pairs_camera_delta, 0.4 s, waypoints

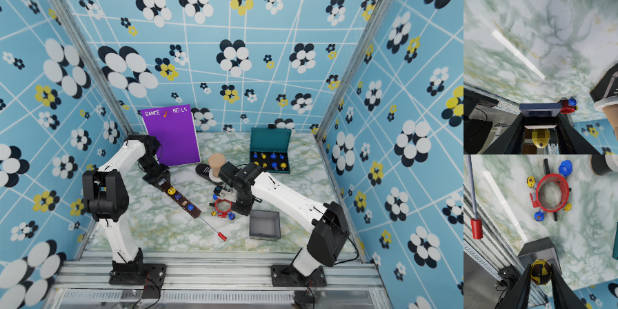R 44 207 758, 0 58 81, 37 -75 54, 29. L -296 142 868, 28 77 58, 62 -60 50, 40. Camera 880, 0 -63 -78

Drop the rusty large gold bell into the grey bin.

R: position x=+77 y=+32 z=+1 rotation rx=-7.6 ry=+6.2 rz=-12.5 grip=-29 | L: position x=+0 y=+0 z=+0 rotation rx=-0.1 ry=+0.0 rz=+0.0 grip=-40
